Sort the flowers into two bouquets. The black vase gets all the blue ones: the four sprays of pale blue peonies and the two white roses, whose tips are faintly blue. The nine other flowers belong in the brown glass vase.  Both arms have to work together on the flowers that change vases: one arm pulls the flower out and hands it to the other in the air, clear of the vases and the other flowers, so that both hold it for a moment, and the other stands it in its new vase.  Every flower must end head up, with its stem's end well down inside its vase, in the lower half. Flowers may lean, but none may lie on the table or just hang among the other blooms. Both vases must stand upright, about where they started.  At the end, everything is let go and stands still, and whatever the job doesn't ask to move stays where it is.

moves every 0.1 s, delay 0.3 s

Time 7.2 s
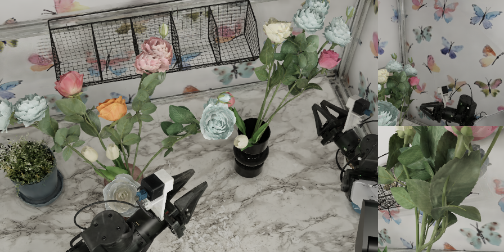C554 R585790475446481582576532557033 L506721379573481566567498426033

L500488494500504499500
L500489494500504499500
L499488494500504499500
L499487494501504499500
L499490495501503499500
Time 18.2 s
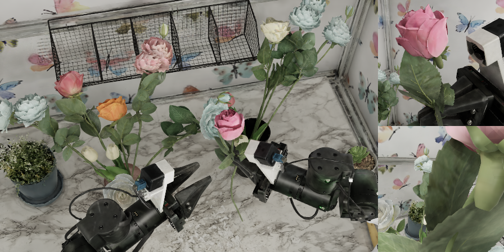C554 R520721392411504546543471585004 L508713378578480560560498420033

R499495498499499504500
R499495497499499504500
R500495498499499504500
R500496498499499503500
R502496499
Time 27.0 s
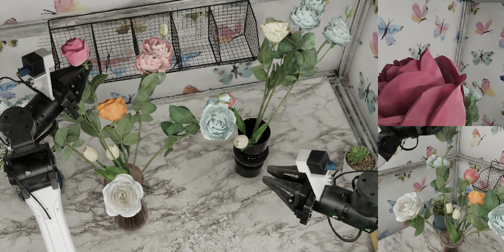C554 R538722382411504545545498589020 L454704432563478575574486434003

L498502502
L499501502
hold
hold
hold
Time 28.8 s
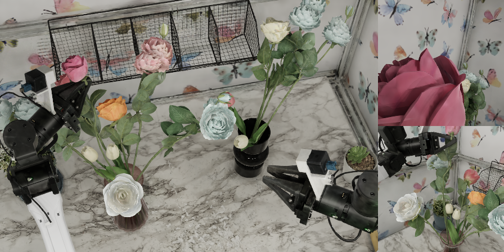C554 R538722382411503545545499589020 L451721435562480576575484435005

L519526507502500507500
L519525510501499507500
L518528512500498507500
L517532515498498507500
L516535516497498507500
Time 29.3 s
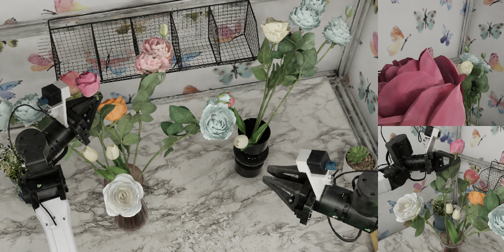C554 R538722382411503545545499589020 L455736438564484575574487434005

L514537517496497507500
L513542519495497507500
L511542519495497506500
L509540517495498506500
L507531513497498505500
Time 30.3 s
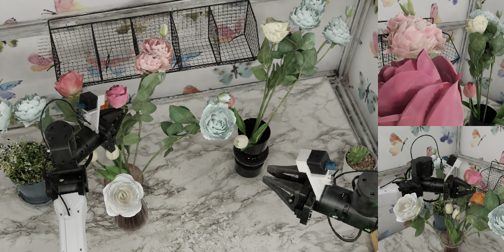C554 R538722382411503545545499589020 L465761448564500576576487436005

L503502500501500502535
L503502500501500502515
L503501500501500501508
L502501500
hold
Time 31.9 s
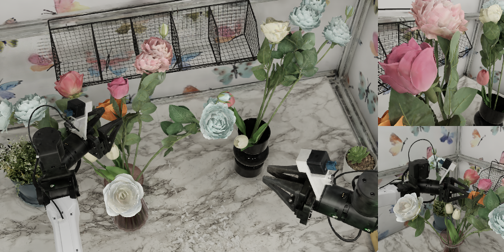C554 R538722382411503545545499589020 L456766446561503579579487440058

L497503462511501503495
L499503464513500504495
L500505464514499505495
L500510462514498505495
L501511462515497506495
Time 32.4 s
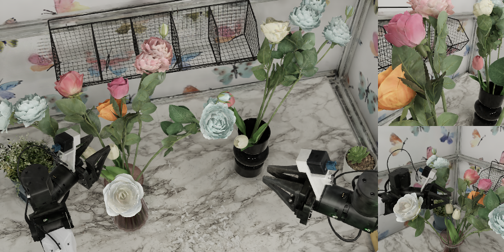C554 R538722382411503545545499589020 L450772431559498581580494441052

L503512463516497507495
L504513466514498507495
L506515469514498508495
L507518471514498509495
L508520474513498509495
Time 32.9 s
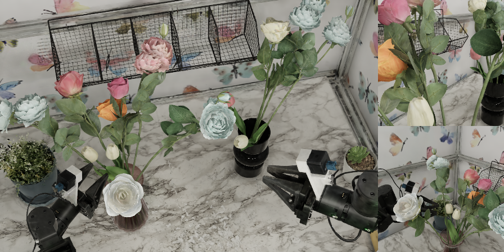C554 R538722382411503545545499589020 L450782418555490583583506445043

L508517478512499509495
L508512483512499509500
L507509485511499508500
L506508488509499507500
L504505492507499506500
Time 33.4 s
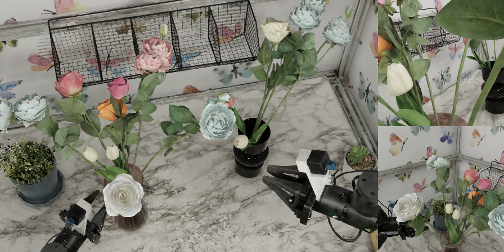C554 R538722382411503545545499589020 L453794409554484583584518449035

L502504494505499505500
L502504495504499503500
L502506496503499502500
L501507496
L501506496502499502500
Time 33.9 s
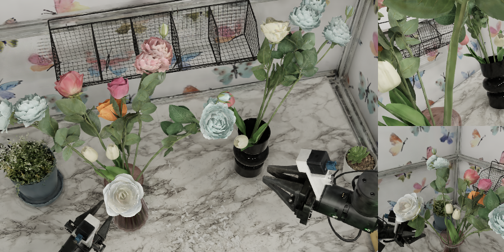C554 R538722382411503545545499589020 L455797405555480581582529452034

L500505497502499502500
L500503498
hold
hold
hold
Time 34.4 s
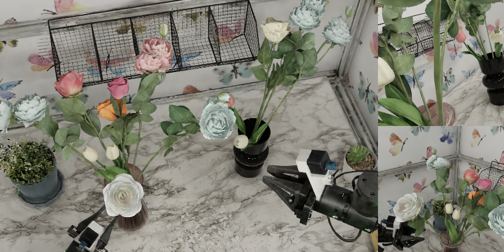C554 R538722382411503545545499589020 L456800403555480581582533453034

hold
L499502500
hold
hold
hold
hold
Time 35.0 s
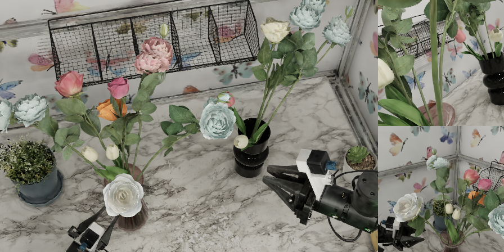C554 R538722382411503545545499589020 L456800403555479581582534453034

L502499506
L505497512
L510495522
L512491528500498499500
L507491525500497500500
L503493524500495500500
L502494522500495500500
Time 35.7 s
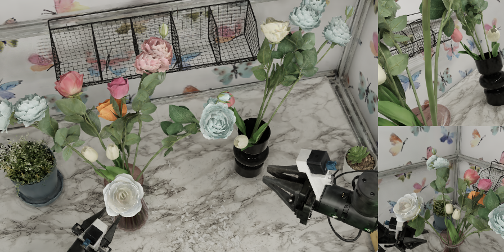C554 R538722382411503545545499589020 L459801406557480580581532451034

L505493521501497500500
L505492518
L503491514502497500500
L503490512502498501500
L503490511503498501500
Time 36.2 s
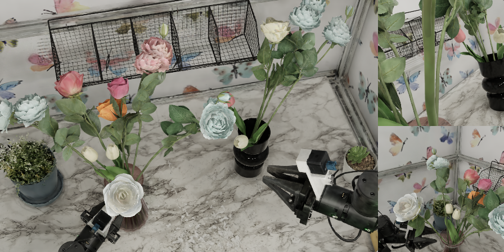C554 R538722382411503545545499589020 L463801413556481581582531451034

L504490512503499501500
L505491512
L504490509
L503489506503499501500
L501490504503499501500
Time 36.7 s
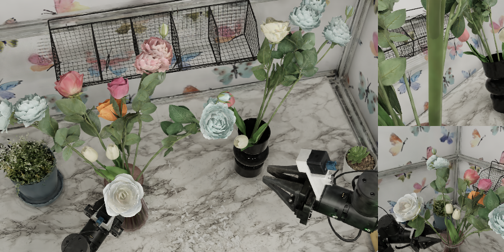C554 R538722382411503545545499589020 L464801417555482582582530452034

L502490504
L502489503503500501500
L502489503503500501476
L501491502503500500476
L501495501502500500488
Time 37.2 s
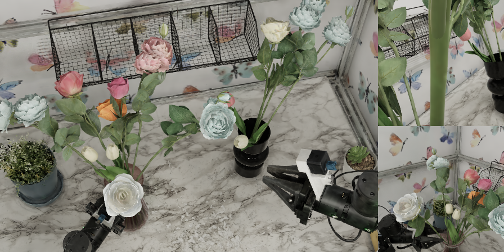C554 R538722382411503545545499589020 L465800419554482582582530452034

L500498500
L500498500
L500498500
hold
hold
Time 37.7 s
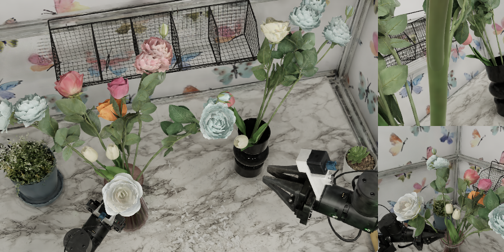C554 R538722382411503545545499589020 L465799419554481582582531453010

hold
hold
hold
L500500500500500500495
L500500500500500500495
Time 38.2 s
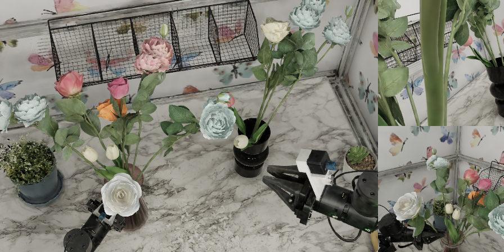C554 R538722382411503545545499589020 L465798419554480582582532453010

L500500500500500500495
hold
hold
hold
hold
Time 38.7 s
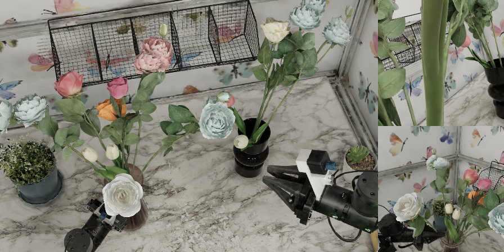C554 R538722382411503545545499589020 L466798419555480581582532452003

R499502500501497500513 L499495499499499501509
R499504499502494501513 L499489499
R498508497504489502507 L499479498497500501500
R498508494505484503500 L499472497497500501500
R497507491506479505500 L499464497495500501500
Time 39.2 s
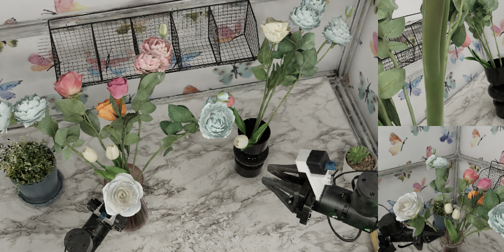C554 R538722382411504545545498589029 L466798419555481581582531452003

R496505486507475506500 L498463497492500500500
R494501482506476506500 L498475499492500500500
R495499478506474507500 L498479501490500499500
R494503478507473507500 L499480503488500499509
R497505482507476506500 L499479502489500499500
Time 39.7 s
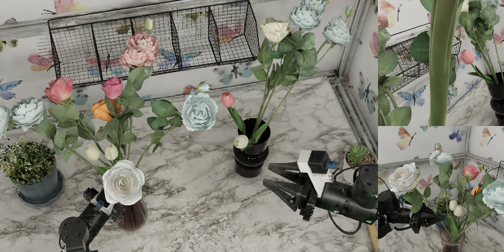C554 R539729386407501536536495593032 L466782418555481581581532452003

R501503479507474506500 L499473501490500500500
R504501477508473507500 L499472502490500500500
R505502479507475506500 L499474502491500500500
R505504477507475506500 L498473503492500500500
R506503477507475506500 L497474504492500500500
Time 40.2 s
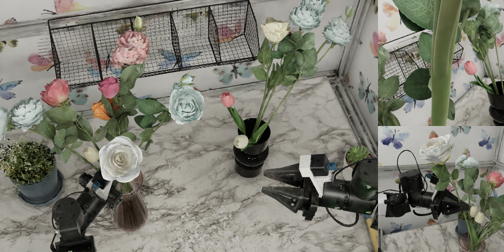C554 R538734386401496516516492598032 L466768419555488582582528449004

R507503481506479505500 L497476503493500500500
R507501482505481505500 L497474501494500500500
R506501482505482504500 L497474500493500500500
R506500486503487503500 L498484500494501500500
R504498489502491502500 L498486499493501499500
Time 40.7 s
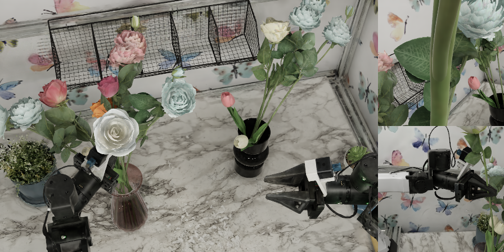C554 R540739384400491495497487599032 L465752420555491583582526448004

R503497490501494501500 L499488498493502498500
R502498493501496501500 L505484496493504498500
R502500496 L511483491495506498500
R502501497 L524489484494510497500
R501501498 L534494479494513497500
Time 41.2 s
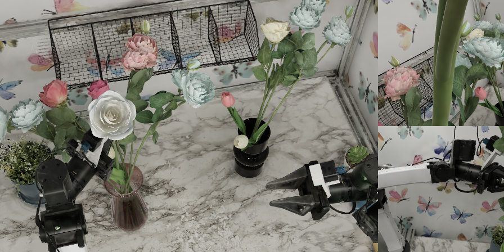C554 R541739381402488483485483597032 L464740421553492584582527450004

L530501483494512497500
L532502481494513496500
L535501477495513496500
L542499472496516496500
L543500469497516497500
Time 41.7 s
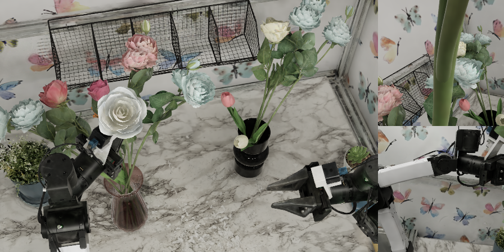C554 R541739380403488481483482597032 L471733416561492579578526443004

L540502470496515497500
L539506473495514497500
L537513476493513498500
L537519479492512500500
L536523481491512501500
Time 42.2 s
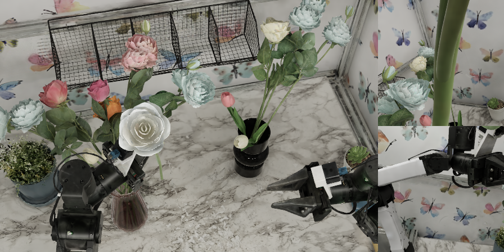C554 R541739380403488481483483597032 L488731406576491564564525428004

L535527482491511502500
L533530482492511504500
L533532481493511505500
L522524487495507504500
L522525486495507504500
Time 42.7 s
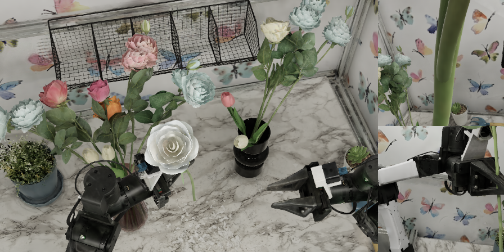C554 R541739380403488481483483597032 L504735396587493549549521416004

L525526484495509504500
L531529480494511505500
L523524485496509504500
L520522489496507504500
L520523491496506504500
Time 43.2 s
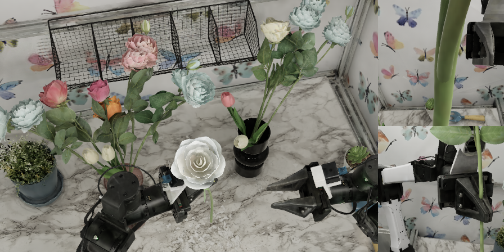C554 R541739380403488481483483597032 L515742389593499537537519409004

L521523490496507504500
L519521491496507504500
L514517494497505503500
L512515494498504503500
L511514494498504503500
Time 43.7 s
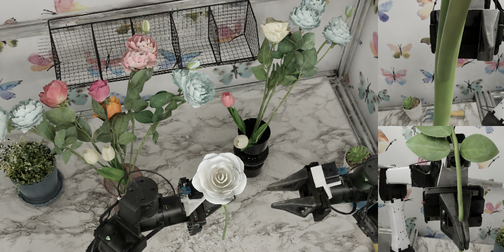C554 R541739380403488481483483597032 L523748384596504528527518405004

L510514495498504502500
L510514495497504502500
L510514495497504502500
L510513494498504502500
L508512496498503502500
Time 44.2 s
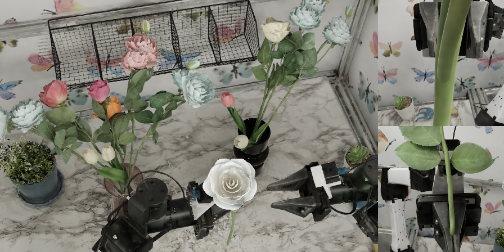C554 R541739380402488481484483597032 L527750382597506524522518404004

L506510497498503502500
L504509498498502501500
L503508498
L503507497
L503507497
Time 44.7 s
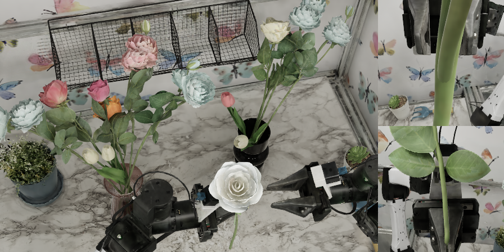C554 R541739380402488481484483597032 L529752381597508522520517404004

L502506497
L501504498
hold
hold
L500498498
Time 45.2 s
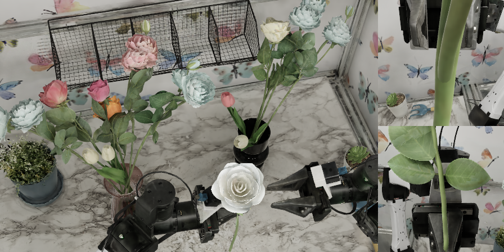C554 R541739380402488481484483597032 L530754381597509521519517403004

L500499498
hold
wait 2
R494500500 L499499499500500500490
R489499498501500500500
R480499497502500500500
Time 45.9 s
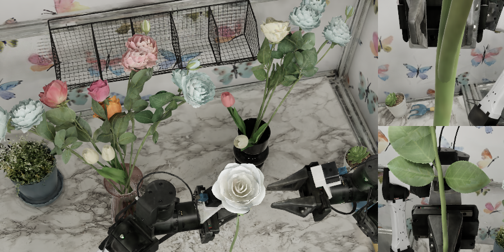C554 R541739380402488481484483597032 L530754381597509521519516403004

R473497500503502501500
R467495502504504501500
R465493503505506502500
R469490503505507502500
R474489504504507503500
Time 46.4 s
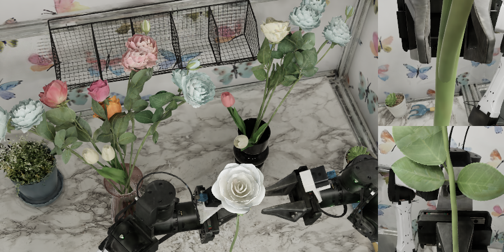C554 R535740377403489477479483596032 L530754381597509521519516403002

R482487504504506504500
R487487503503505504500
R493488502504503504500
R499488500504502505500
R502487500504501506500
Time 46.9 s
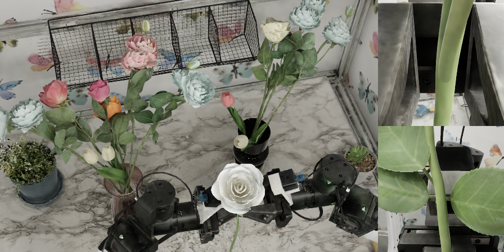C554 R523741377403491479481483597032 L530754381597509521519516403002

R503487498503500505500
R503488498503500505500
R503489498503500505500
R503489497503500505468
R503489497503499504468
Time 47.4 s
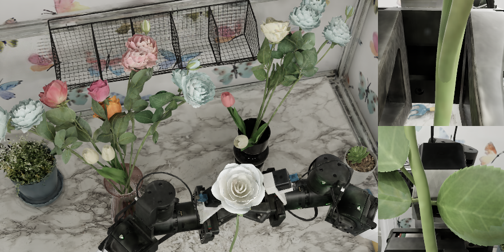C554 R520741378402492482484482597032 L530754381597509521519516403002

R502491497503499503487
R502491500502500503500
R502491500501500503500
R502491499501500503500
R502491499501500503499
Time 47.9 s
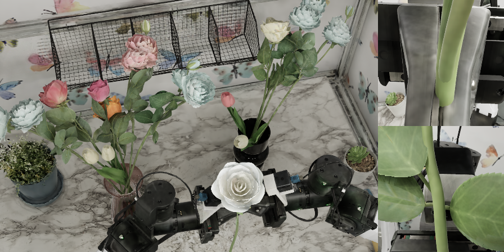C554 R520741377402491481483481597002 L530754381597509522520516403002

R502491500501500503499
R502492500501500503499 L500500499501501500520
R502492500501500503499 L501501499501501500520
R502495500 L501501500500501501513
R499506501 L500501501
R497513501498500495499 L500501502
R497514501498500495499 L500500503
R497513501498500495499 L491499501500499500513
R497513501498500495499 L481498499500499499513
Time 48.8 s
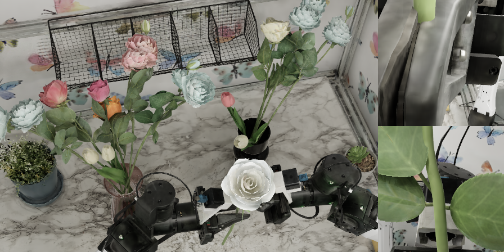C554 R522735377403485481485476596002 L530754380598509520518517403020

R504510507498503496499 L470498499500497500507
R512507513499506497499 L461500498501496500500
R523502520499510499499 L461508503501493502500
R531498523500512500499 L464517509500491504500
R525499516500509499499 L476519510499493504500
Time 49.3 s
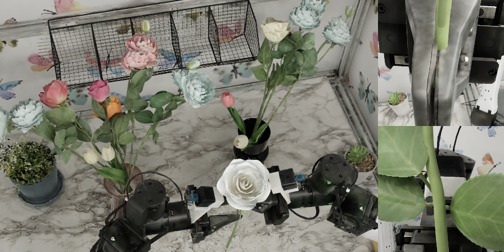C554 R522738379402488484486479597002 L524752380597508522521518404033

R525500516499509499499 L483522515498491505500
R525502518499509498499 L486523519499489505500
R530501525499512498499 L484523524500486505500
R531501524498512498499 L481523528501483505500
R532499521498511499499 L480521530502481505500
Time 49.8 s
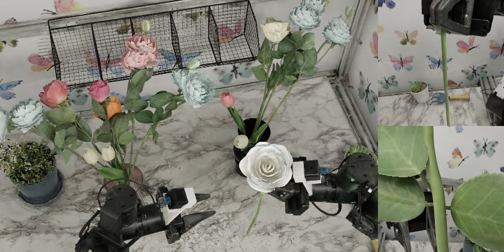C554 R534737387401487501504477597002 L512753383594509533530521407033

R532498518498509499499 L480520530502481505500
R532496517499509500499 L480519531502480505500
R531496516499508500499 L479519532503480505500
R530495514499507500499 L479518532503480505500
R529494514500507500499 L476518535504478505500
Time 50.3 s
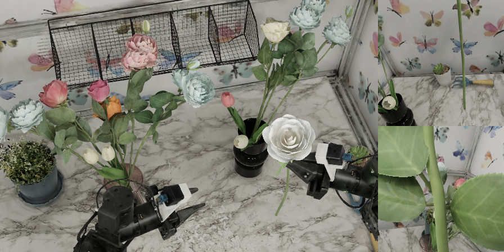C554 R547737400404489525527477594002 L507760390587513547543524413033

R528494515501507500499 L474518537504476506500
R519495510501503500499 L477514531504480505500
R515497511500502500499 L475514534504478505500
R514499513499502500499 L473517538504476506500
R511500511 L470522543502473507500
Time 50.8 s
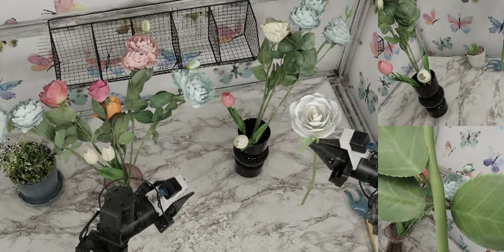C554 R563736411412489546548478585002 L499767401572518567561530426033

R505501507 L468524545502472508500
R500500503 L474516534502478505500
L473515533503478505500
R500500503 L471515535503476506500
R500500503 L475512529502480505500
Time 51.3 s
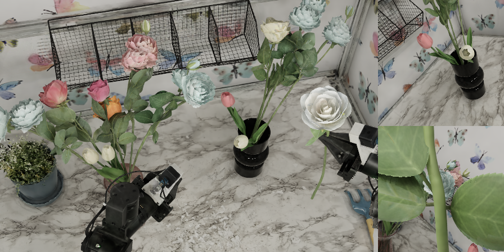C554 R568735414414489550551477583002 L492774413552523582574536443033

R500500503 L474515529501480505500
L474514527501480504500
L475513527502481504500
L477514525501482504500
L478512521501484503500
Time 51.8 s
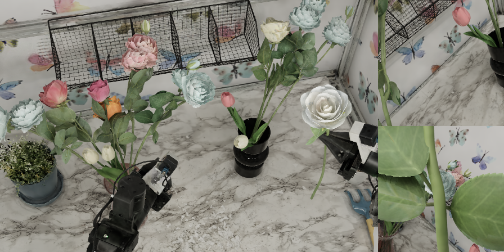C554 R568736415414490549550478584002 L485779423532526591581542460033

L480509518501485503500
L482507515501487502500
L484506513502489502500
L486504511502490501500
L486502511502491501500
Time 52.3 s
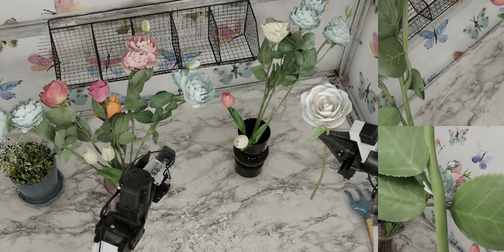C554 R568736415414490549550478584002 L480784430516528595584546472033

L486504511501491501500
L487505512501491501500
L488501510502492500500
L490498507503494500500
L491496505503495499500
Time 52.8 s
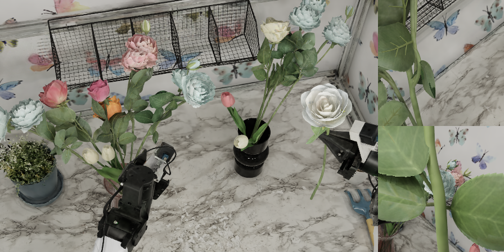C554 R568736415414490549550478584002 L478786433508529595585548478033

L492496505503495499500
L492496504503496499500
L493496504503496499500
L494498503502496499500
L497500502
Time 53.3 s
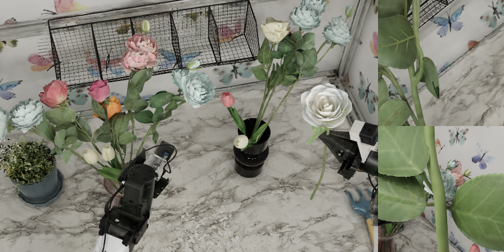C554 R568736415414490549550478584002 L477787434505529595585549480033

L498502501
L500503501
L500503500
L501503500
L501503500
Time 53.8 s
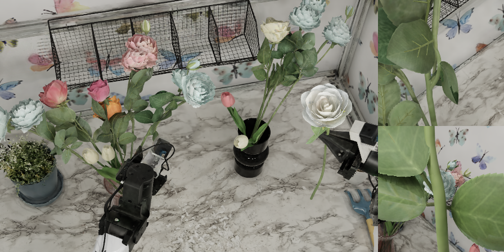C554 R568735415414490549550478584002 L475785435502527596586549485033

L501503500
L501502499
L501502499
L500502499
hold
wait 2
